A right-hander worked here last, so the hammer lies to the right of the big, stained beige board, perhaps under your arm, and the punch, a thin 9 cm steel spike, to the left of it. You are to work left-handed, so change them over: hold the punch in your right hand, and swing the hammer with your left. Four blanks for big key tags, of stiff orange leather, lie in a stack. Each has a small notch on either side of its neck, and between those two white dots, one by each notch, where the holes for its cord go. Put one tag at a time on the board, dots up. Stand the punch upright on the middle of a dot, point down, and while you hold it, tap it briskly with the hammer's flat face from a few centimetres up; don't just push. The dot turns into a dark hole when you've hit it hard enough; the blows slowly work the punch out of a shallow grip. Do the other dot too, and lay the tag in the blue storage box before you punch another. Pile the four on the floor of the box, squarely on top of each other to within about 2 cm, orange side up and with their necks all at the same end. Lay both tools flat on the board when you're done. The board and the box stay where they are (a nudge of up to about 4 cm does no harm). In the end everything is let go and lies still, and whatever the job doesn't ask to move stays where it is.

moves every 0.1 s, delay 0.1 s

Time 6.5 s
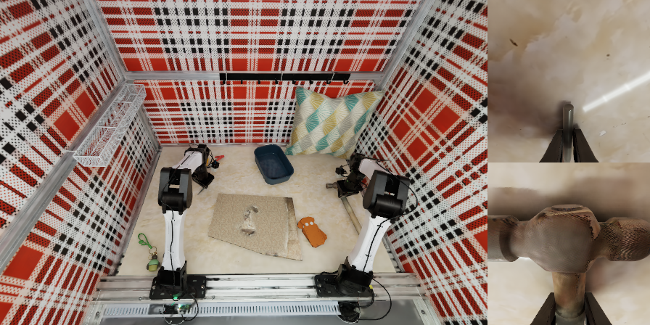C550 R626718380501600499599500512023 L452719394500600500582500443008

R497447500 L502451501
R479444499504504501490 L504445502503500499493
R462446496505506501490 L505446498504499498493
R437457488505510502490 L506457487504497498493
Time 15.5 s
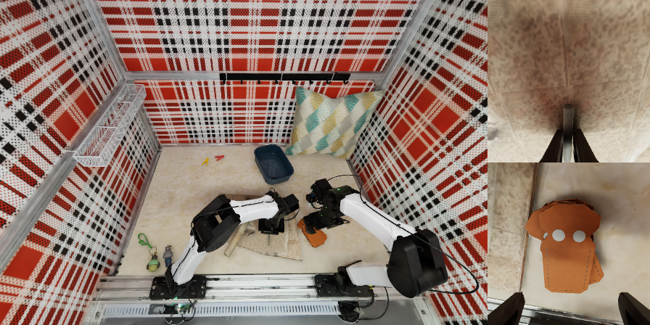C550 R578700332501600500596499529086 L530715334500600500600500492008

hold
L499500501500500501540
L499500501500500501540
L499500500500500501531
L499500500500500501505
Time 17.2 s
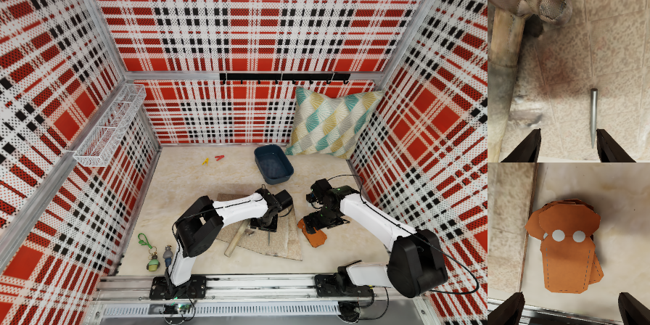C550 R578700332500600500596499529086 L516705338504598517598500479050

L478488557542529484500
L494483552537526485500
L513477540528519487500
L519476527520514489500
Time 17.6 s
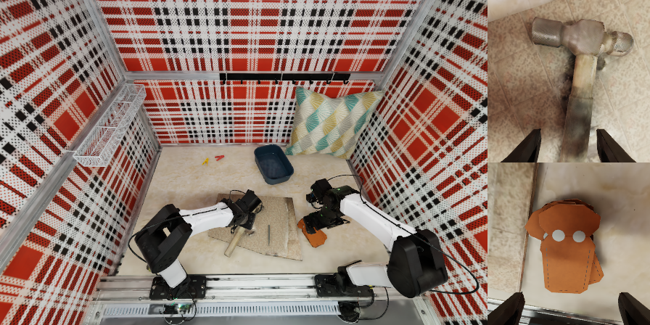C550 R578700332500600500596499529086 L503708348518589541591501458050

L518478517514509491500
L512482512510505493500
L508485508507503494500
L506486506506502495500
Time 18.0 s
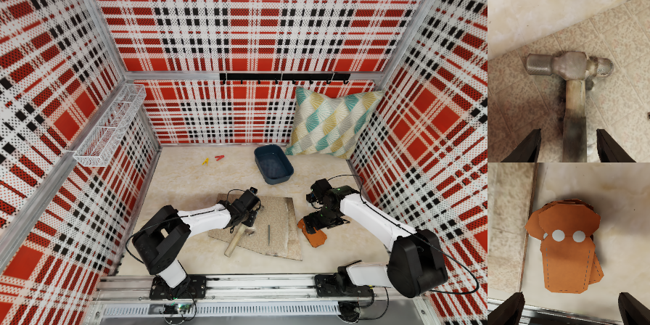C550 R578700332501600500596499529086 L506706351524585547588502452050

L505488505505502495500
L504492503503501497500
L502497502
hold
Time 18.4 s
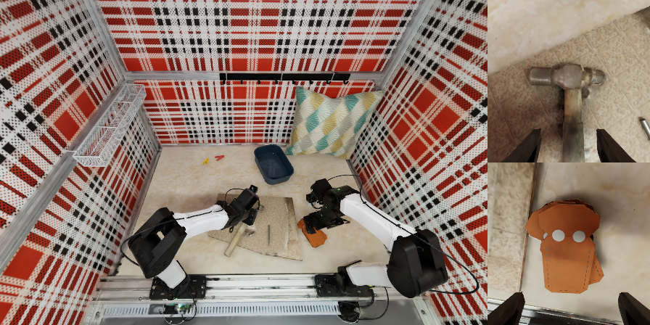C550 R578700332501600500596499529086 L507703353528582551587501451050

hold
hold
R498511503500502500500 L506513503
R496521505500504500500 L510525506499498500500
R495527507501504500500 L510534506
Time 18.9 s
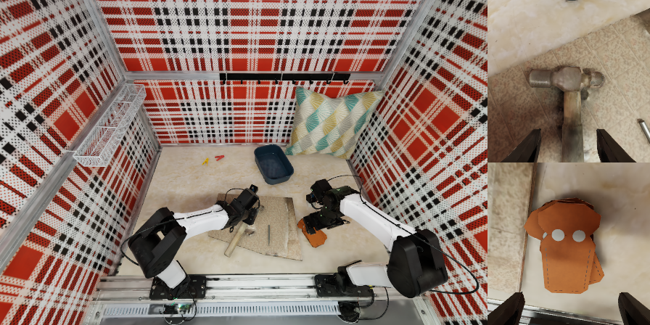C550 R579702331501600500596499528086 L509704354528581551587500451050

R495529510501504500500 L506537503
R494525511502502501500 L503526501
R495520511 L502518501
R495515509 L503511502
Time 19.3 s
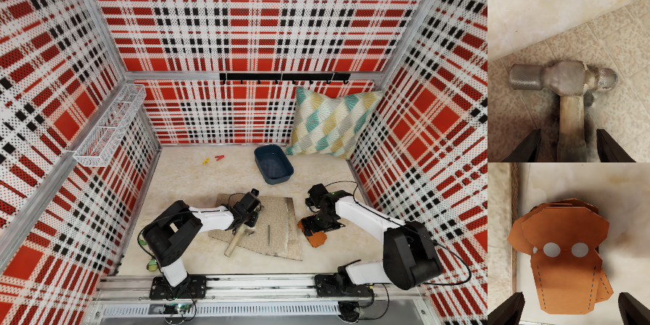C550 R578710331501600499597499524086 L509713355527582550587500452050

R496511508 L502508501
R496508506 L500508500
R497506505 L499508498
R497505503 L498509498
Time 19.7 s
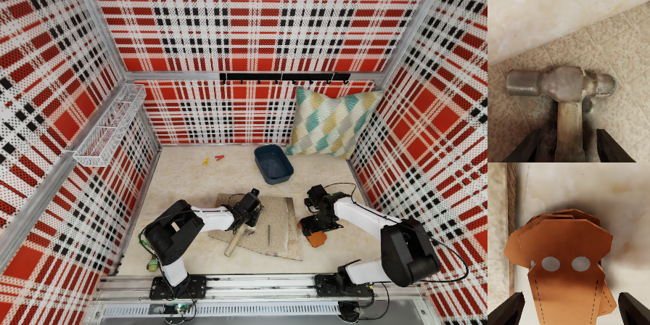C550 R578712333500600501597499524086 L510713355529581551587500452050

R497505502 L498509497
R498505502 L497508498
R498505501 L498505498
R498504501 L499502499
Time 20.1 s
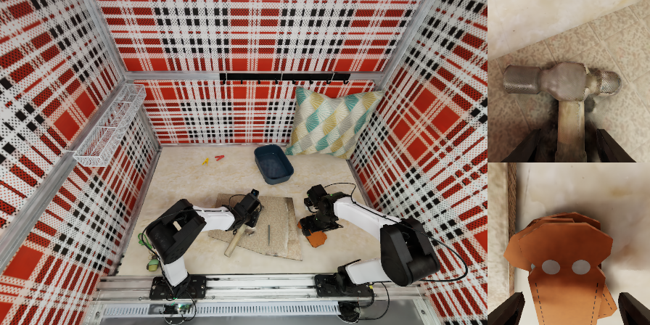C550 R578712333501600501597499524086 L510715355527582551588500453050

R498502501
R498501501
hold
hold
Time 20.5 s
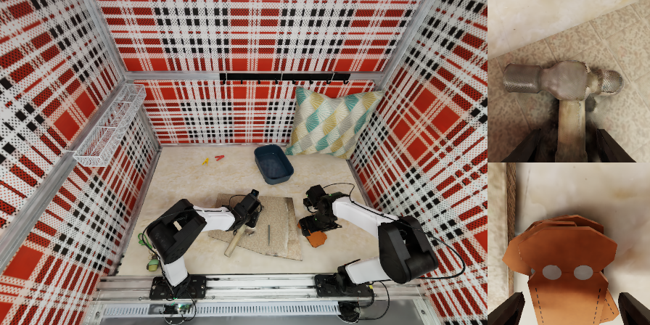C550 R577713333501600500597499524086 L510715355527582551588500453050

hold
R500500500500500500460 L500501499500501500460
R500500500500500500460 L500501499500501500460
R500500500500500500478 L500501499500501500469
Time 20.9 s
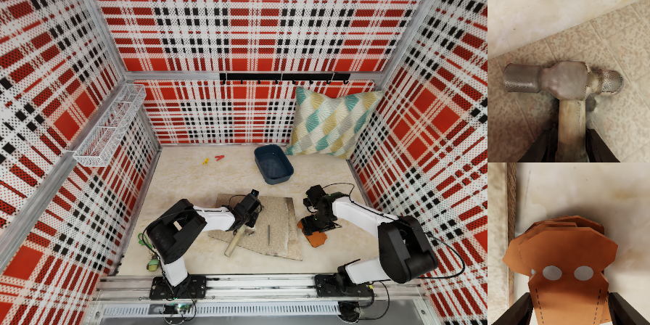C550 R577713333500600500597500524064 L510715355527582551588500453022

R500499500500500500483 L499501500500500500479
R500499500500500500483 L499501500500500500479
R500499500500500500482 L499501500500500500479
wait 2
R500493500
R500488500
R500473500 L499493500
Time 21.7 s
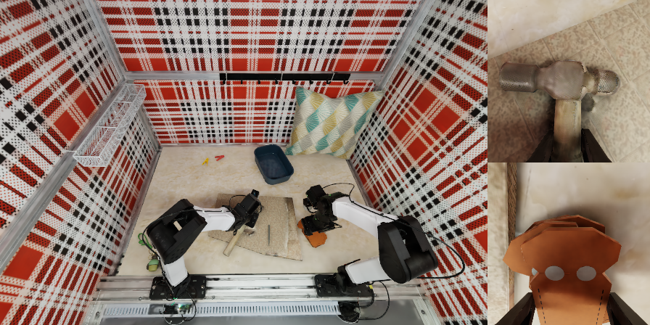C550 R577713333501600499597500524064 L510715355527582551588500453022

R498460502501501500490 L499485500
R480462511502508500490 L493468503499498496490
R463471515501515500490 L487452507499497493490
R445486520499524499490 L477437516499494483490
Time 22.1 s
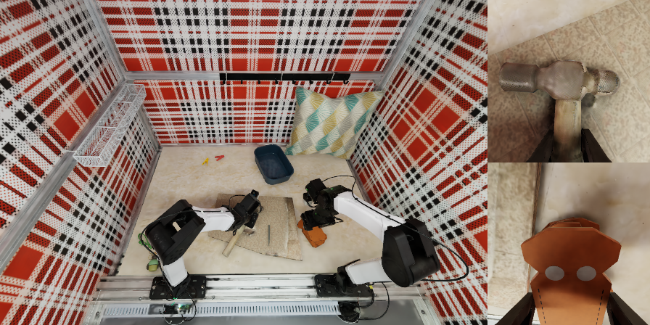C550 R571702337500600502598500522064 L507714353525585547588500453022

R437497524498532499490 L473423529502491473490
R432501529499537499490 L473420535504489464490
R430500532500540500490 L475424532504489461490
R430499533501541500490 L478434526503490458490
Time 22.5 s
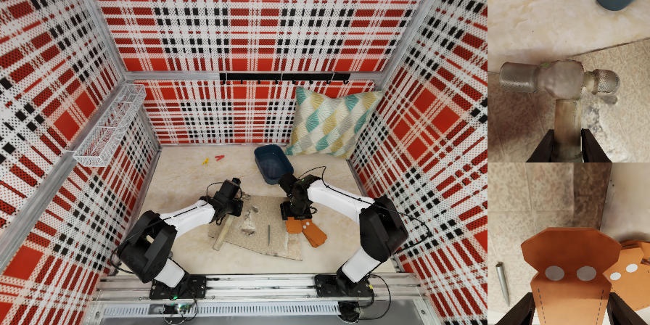C550 R547703345501600500600499496064 L491698361535579550593478470022

R430499532501541500490 L480438524503491455490
R431500530500540499490 L480438525504490451490
R433500529499540499490 L481432529508489449490
R439504526498538498490 L482426531511489448490
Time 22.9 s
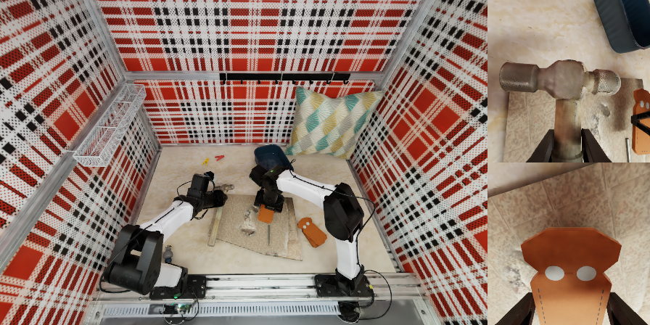C550 R520703357499600502592501461064 L476694366550569552582443497022

R447507522497536498490 L482420532514490448490
R469518511496527497490 L480417533516490448490
R489527501496519496490 L477416532517490450490
R505528494495511495490 L475419531517490452490
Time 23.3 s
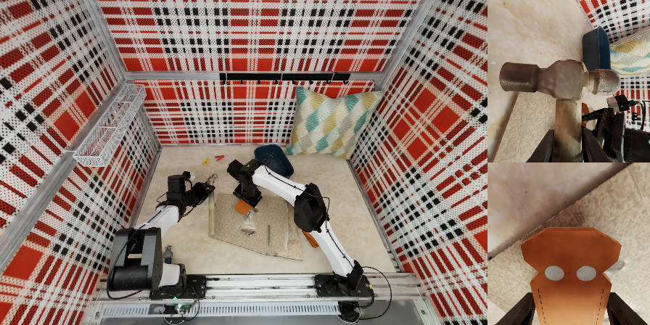C550 R504708364499600502578502438064 L463685374560544567546413516022

R506524497497506496490 L473421528516491454490
R503519500499503498490 L479425522518494463490
R502516501 L486428516519498472490
R501511502 L496434508521502484490
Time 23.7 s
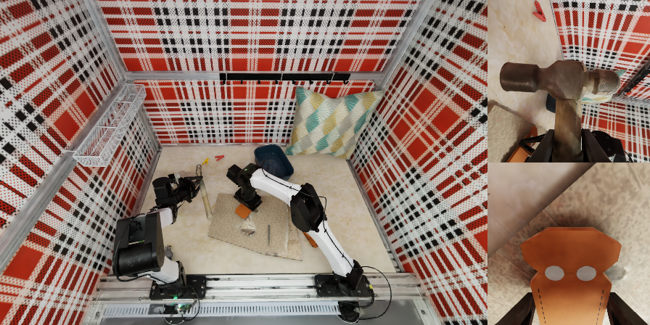C550 R505713363501600499575499434064 L453679381558522579504403524022

R501508502 L503441503521505493490
R501506502 L505450500520506499490
R502506501 L505457500518506501490
R502506501 L504460500518505502490
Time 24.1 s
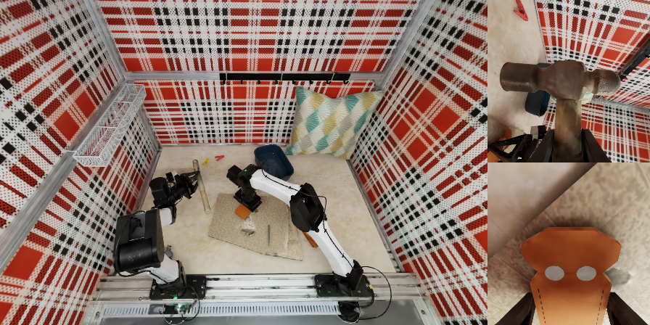C550 R504714363501600500575500434064 L452674382559514579496402521022

R503506500 L503461500518505503490
R503506500 L502463500517504503490
R502504500 L501468501515502504490
R502502501 L500472502513501503490
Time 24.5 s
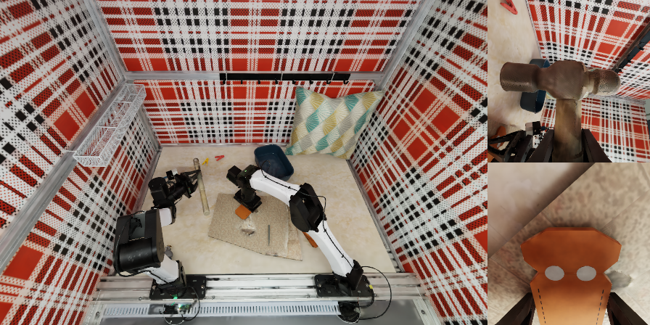C550 R505715363501600499575499434064 L453671381562509578496401515022

R502502501 L499476503510500503490
R502502501 L499482503508500502490
R502502501 L499491502504499501490
R502502501
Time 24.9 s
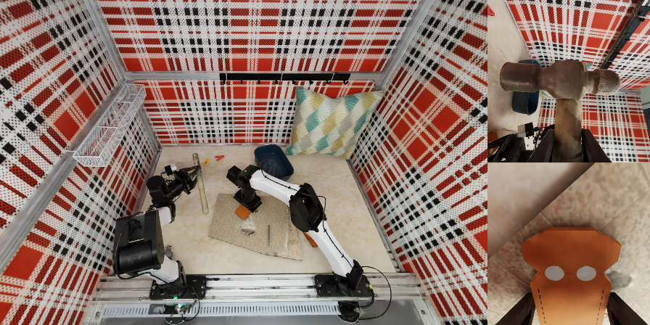C550 R505715363501600499575499434064 L453664382563502578499400504022

R502502501 L499504501
R502502501 L499505500
R501502501 L499505501
R501502500 L499505500
L499505500
R501502500 L499504500
R501502500 L499504500
L500504500
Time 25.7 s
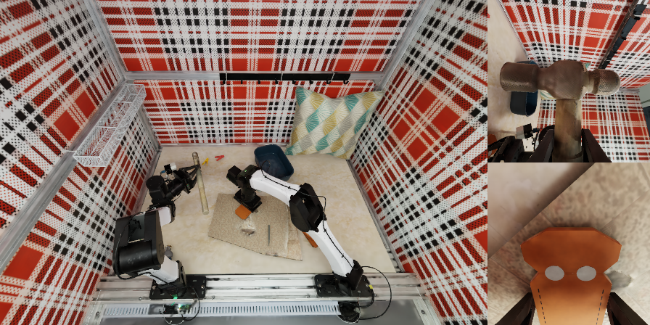C550 R505715363501600499575499434064 L453664382563502578499400504022

L500504500
L500503499
R501502500 L500502499
L500502499
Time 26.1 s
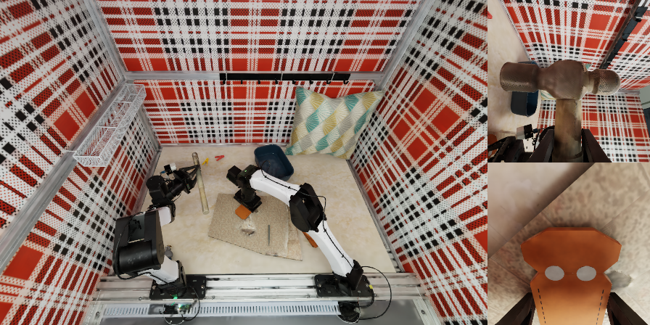C550 R505715363501600499575499434064 L453664382562503578498400505022

L500502499
hold
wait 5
R501501500500500499514
R501501500500500499512
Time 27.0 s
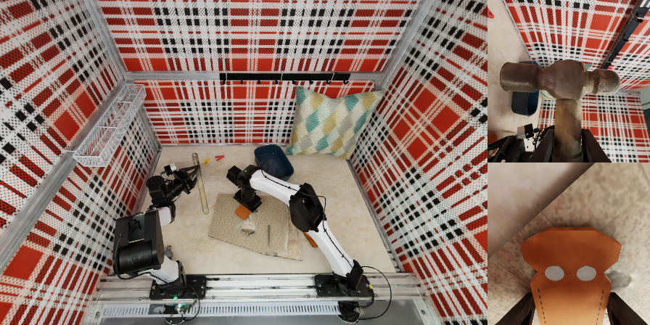C550 R505715363501600500575499434065 L453665382562503578498400506022

R501501500500500499509
R498500502
R498500503
R498500503
R497493502
R497486502
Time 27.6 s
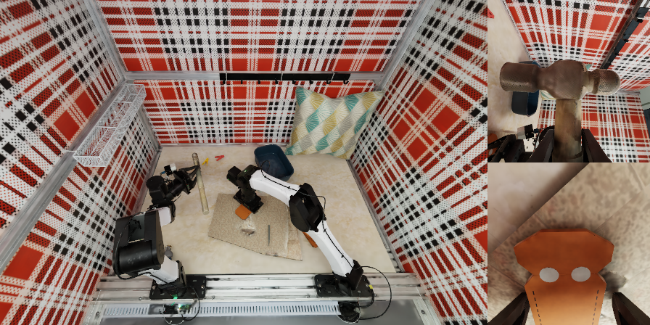C550 R505715363503600499575497434074 L453665382562503578498400506022

R501473498501498501500
R505461494502496501500
R518461475504486501500
R531461458506476501500
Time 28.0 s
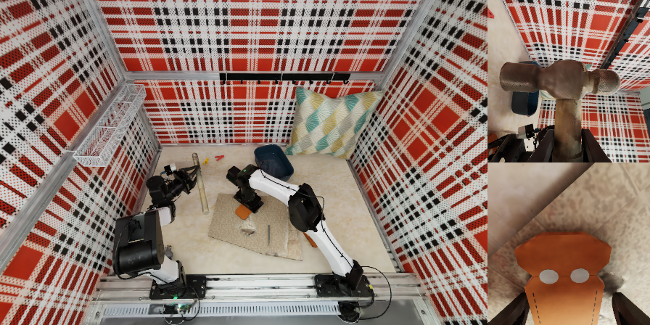C550 R507715362506600500576495435074 L453665382562503578498400506022

R540462443508468501500
R534465445511463504500
R524468454514462508500
R520469459514462509500
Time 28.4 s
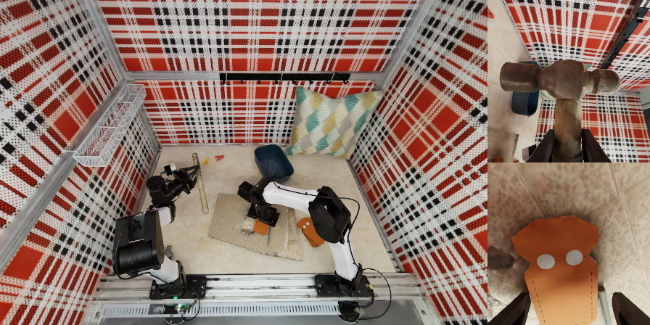C550 R528712339516599503591487462075 L453665382562503578498400506022

R510471473512469510500
R502474483511476511500
R492476496508485511500
R489479500506490510500
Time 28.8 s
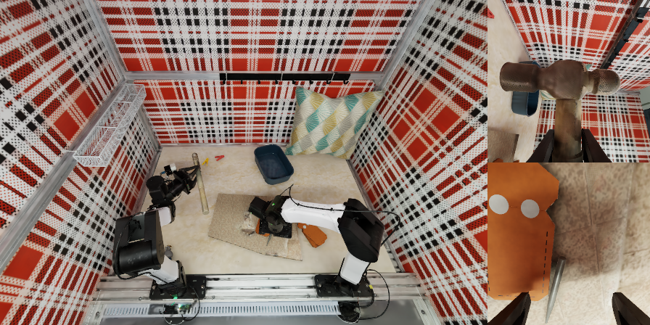C550 R536710330513598513598489485075 L453665382562503578498400506022

R485478504505494510500
R486478502504495510500
R488478501503496509500
R488479500503496509500
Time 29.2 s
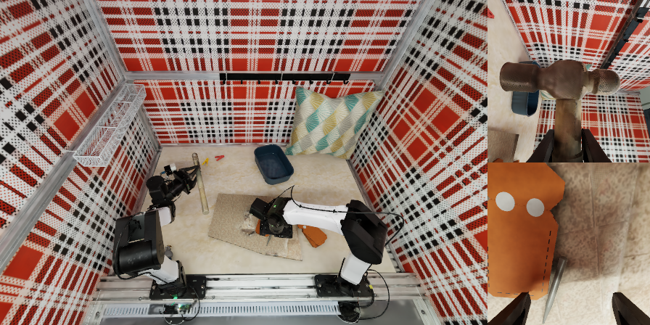C550 R535710331511598515599491487075 L453665382562503578498400506022

R489480500503497508500
R491484500502498507500
R494491499500499505500
R496496499
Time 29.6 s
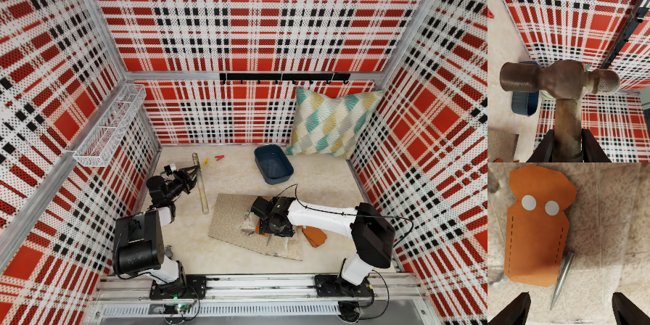C550 R533705331505598518599497490075 L453665382562503578498400506022

R497499500
R498499501
R498499501
R499499502
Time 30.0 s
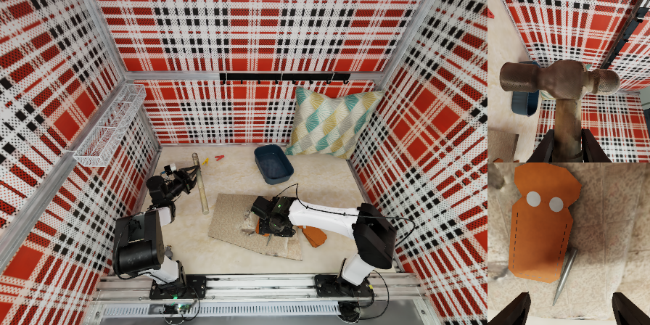C550 R532705330503598517600498491075 L453665382562503578498400506022

R499499502
hold
hold
hold
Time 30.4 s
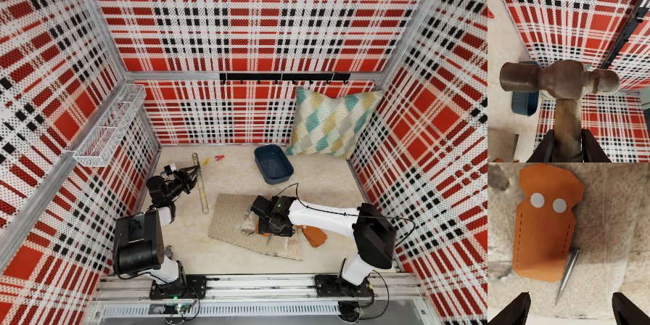C550 R532705331503598517600499491075 L453665382562503578498400506022

hold
R498503508497504500508
R495505516495507501508
R488511534489515501505
R486520544482521501500
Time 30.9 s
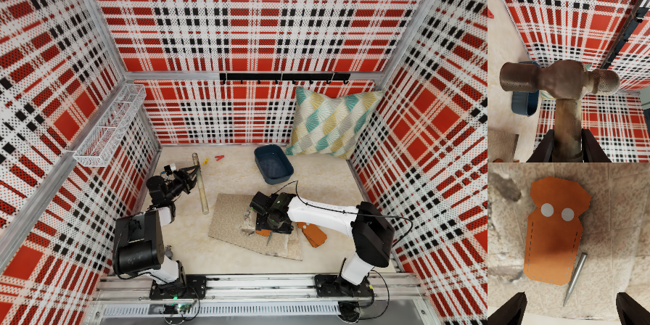C550 R528703337500599515599502485082 L453665382562503578498400506022

R490526533483517500500
R497527513486512499500
R504526492490505498500
R502524488493502498500
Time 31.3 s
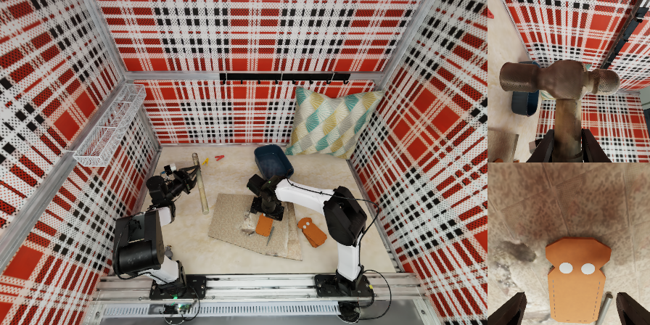C550 R525709348500600504595501469082 L453665382562503578498400506022

R502523491495501498500
R504524492496501497500
R504522492496501497500
R504518492496501497500
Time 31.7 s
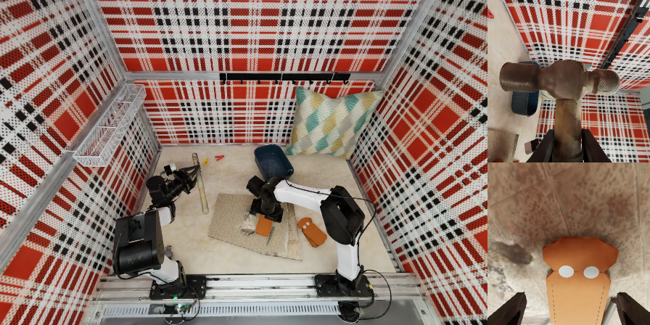C550 R525712348499600503595502469082 L453665382562503578498400506022

R504515492496501497500
R505515492496501497500
R505515492496501496500
R505515492496501496500
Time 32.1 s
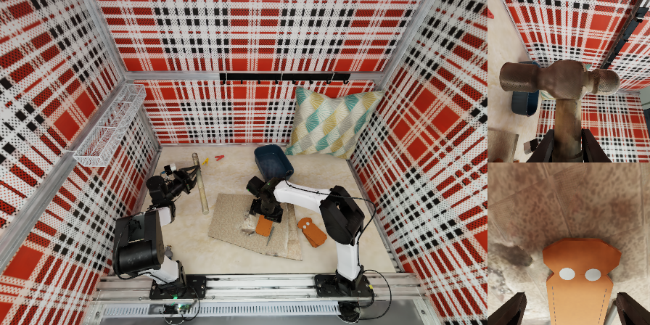C550 R524712348499600503595502469082 L453665382562503578498400506022

R505513492496501497500
R504508494497500498500
R501502497
hold
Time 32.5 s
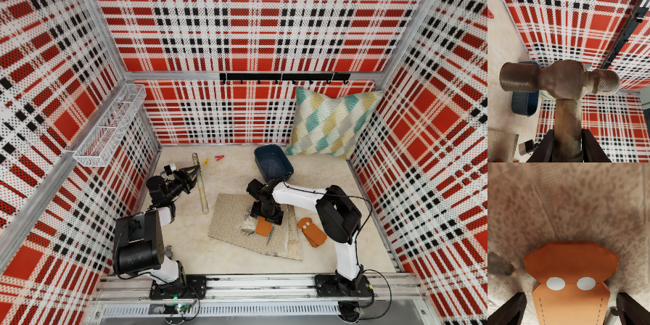C550 R526715346501600500595499468082 L453665382562503578498400506022

hold
R500500499500500500468
R500500499500500500468
R500500499500500500483
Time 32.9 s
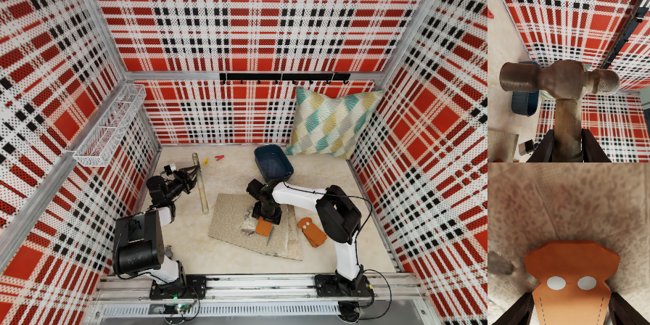C550 R526715346501600500595499468063 L453665382562503578498400506022

R500500499500500500488
R500500499500500500488
R500500499500500500488
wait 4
R501494500
R501488500
R496479504500502499490
R491471509500505499490
R476473524501514500490
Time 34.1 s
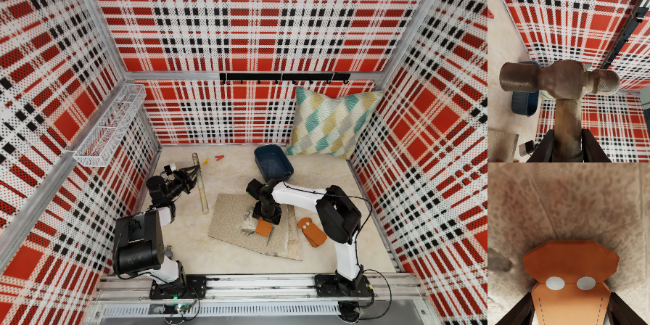C550 R525712346502600499594498467063 L453665382562503578498400506022

R467484536501522500490
R464496540499527499490
R466500539498529498490
R476503529498525498490
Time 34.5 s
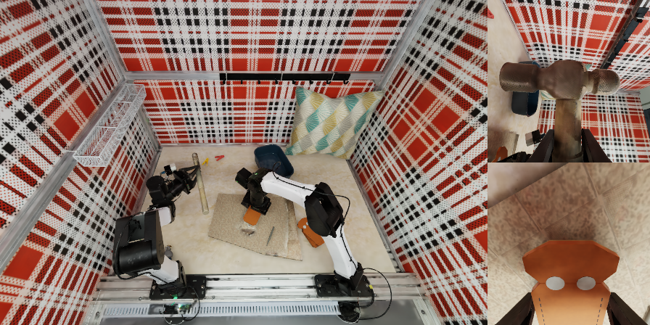C550 R510710359500600501585500448063 L453665382562503578498400506022

R486505521498520498490
R500509508498514497490
R504511504498509498490
R505508503499505499490
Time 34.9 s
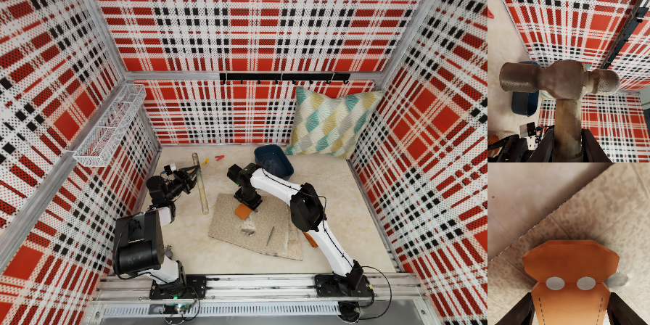C550 R505714364502600499577498436063 L453665382562503578498400506022

R504506504500503500490
R502503506
R502502507
R502502507
